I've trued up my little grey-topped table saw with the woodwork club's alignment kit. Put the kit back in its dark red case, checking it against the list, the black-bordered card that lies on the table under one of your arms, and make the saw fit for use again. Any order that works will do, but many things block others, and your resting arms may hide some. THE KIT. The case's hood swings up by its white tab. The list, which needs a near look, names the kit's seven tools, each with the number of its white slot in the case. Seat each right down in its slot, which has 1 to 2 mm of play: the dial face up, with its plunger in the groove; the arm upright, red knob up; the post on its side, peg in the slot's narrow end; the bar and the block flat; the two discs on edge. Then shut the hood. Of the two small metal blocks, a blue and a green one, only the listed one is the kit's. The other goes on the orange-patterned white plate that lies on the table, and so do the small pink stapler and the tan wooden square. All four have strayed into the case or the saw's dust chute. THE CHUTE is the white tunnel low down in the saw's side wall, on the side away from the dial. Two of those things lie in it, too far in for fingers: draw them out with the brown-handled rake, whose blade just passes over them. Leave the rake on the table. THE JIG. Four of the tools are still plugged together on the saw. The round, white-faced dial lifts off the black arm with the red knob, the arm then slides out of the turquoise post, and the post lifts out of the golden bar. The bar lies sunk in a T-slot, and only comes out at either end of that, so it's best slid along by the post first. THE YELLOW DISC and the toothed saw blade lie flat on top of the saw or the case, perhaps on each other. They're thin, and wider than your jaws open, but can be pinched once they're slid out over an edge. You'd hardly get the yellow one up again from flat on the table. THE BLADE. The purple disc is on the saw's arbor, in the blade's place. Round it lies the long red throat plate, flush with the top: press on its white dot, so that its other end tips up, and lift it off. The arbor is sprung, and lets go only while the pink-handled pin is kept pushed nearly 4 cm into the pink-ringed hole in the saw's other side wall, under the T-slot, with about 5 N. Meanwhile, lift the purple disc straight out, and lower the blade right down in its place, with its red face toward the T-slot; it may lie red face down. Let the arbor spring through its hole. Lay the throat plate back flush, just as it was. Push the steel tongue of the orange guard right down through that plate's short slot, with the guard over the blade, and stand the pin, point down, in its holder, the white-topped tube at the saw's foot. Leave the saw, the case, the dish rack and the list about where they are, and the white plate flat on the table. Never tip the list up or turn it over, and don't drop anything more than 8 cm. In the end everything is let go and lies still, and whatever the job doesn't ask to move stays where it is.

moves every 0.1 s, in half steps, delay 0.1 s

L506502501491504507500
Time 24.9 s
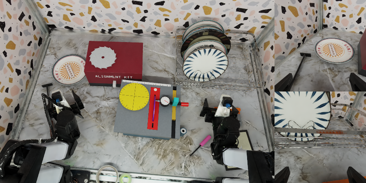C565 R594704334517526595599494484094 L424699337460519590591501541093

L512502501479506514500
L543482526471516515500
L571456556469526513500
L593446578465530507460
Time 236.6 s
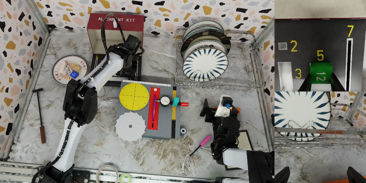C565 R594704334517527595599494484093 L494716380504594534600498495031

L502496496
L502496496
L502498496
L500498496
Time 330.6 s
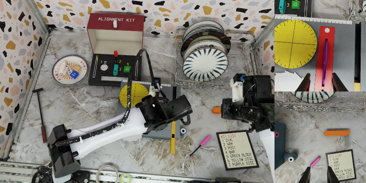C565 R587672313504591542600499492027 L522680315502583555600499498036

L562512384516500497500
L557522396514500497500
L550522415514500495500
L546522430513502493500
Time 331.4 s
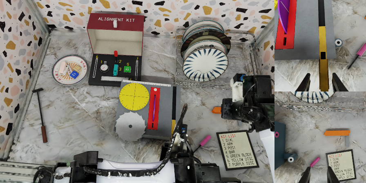C565 R587672313504591542600499492027 L539690284505578562599503488036

L509486505503498492500
L506482503503498492500
L506482503503498492500
L506482503503498492500
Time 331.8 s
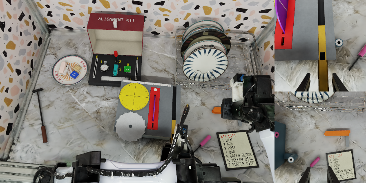C565 R587672313504591542600499492027 L539691284505578562599503488036

L504486504503498492500
L502488502501498494500
L502490500
L500492500
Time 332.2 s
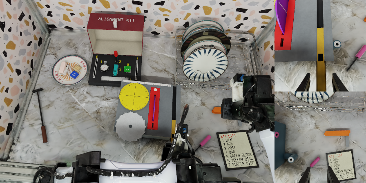C565 R587672313504591542600499492027 L540690285506577563599501489036

L500492500
L498492500
L498492498
L500492498
L498492500
L498494500
L498494500
hold
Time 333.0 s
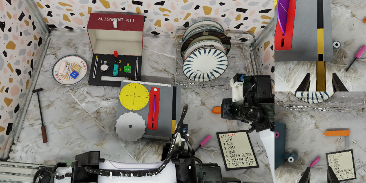C565 R587672313504591542600499492027 L540689285507577563599500489036

hold
L500504500
L500504500
L500504500
L500504500
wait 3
L507512507500502500500
L516520517502502496500
L514528523
L507536528
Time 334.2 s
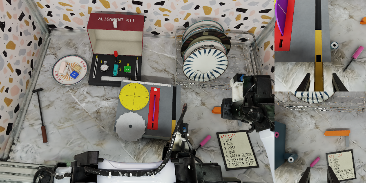C565 R587672313504591542600499492027 L541689285509577564599498489036

L496534526500500504500
L492530523501500506500
L493522515
L495518509
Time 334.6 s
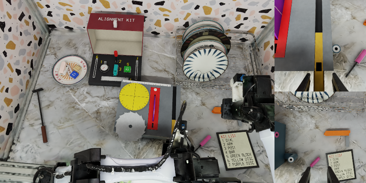C565 R587672313504591542600499492027 L541693289508577564599498490036

L496514504
L496512504
L496512504
L494512505
L494512505
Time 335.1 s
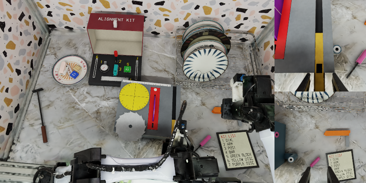C565 R587672313504591542600499492027 L541694289508577564599499489036

L496510502
hold
hold
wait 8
L500502502500500500464
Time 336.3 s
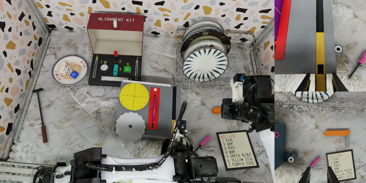C565 R587672313504591542600499492027 L541694289507577564599500489036

L500502502498500500464
L500500500498500500484
L500500500498500500487
L500500500498500500487
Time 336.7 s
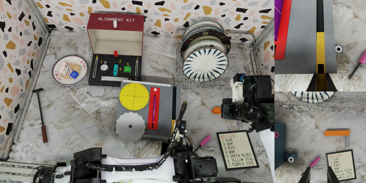C565 R587672313504591542600499492027 L540694289507576564599500489014

L500500500498500500487
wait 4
L495500486498496500490
L489500471498494500490
L488500457
L489500443
L484500433
L483500427
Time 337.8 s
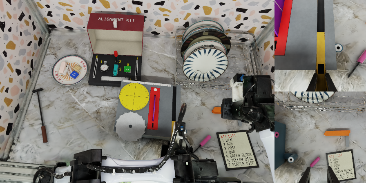C565 R587672313504591542600499492027 L540694287507576564600498491014

L483500429
L484500435
L484500437
L484500435496496504490
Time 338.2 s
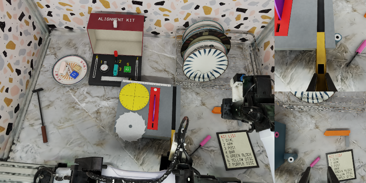C565 R587672313504591542600499492027 L539694278508576565600498490014

L482496431493502507490
L481494427491506511490
L479474450481512510490
L477452472473516511490
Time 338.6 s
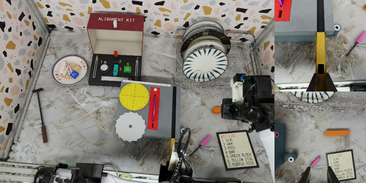C565 R587672313504591542600499492027 L538694270508578563599500488014

L478434504470522507490
L478410526470524503490
L476390546468534497490
L473384557465544495490
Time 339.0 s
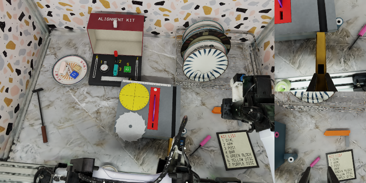C565 R587672313504591542600499492027 L535690272507587550598503481014

L468380585473554490490
L464374614481558486490
L462384606488566483490
L469394595494572478490
